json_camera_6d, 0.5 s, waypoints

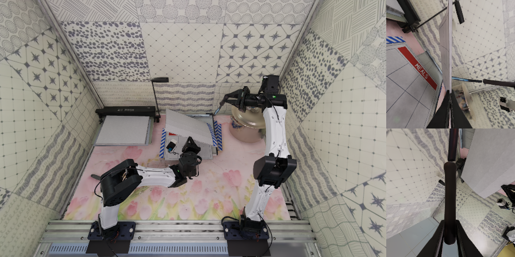R 158 -139 759, -83 -17 53, -24 97 -7, 22. L -16 55 839, -2 -75 66, 45 -60 -66, 2. Camera 888, 1 -64 -77
{"right": {"position": [0.158, -0.139, 0.759], "rotation": [0.502, 0.182, 0.845, -0.239, 0.969, -0.067], "gripper": 0.022}, "left": {"position": [-0.016, 0.055, 0.839], "rotation": [-0.892, -0.284, -0.351, 0.451, -0.600, -0.661], "gripper": 0.002}}

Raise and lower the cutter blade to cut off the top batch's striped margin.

{"right": {"position": [0.159, -0.148, 0.760], "rotation": [0.529, 0.231, 0.816, -0.276, 0.957, -0.092], "gripper": 0.018}, "left": {"position": [0.000, 0.078, 0.886], "rotation": [-0.999, -0.018, -0.042, 0.042, -0.713, -0.700], "gripper": 0.000}}
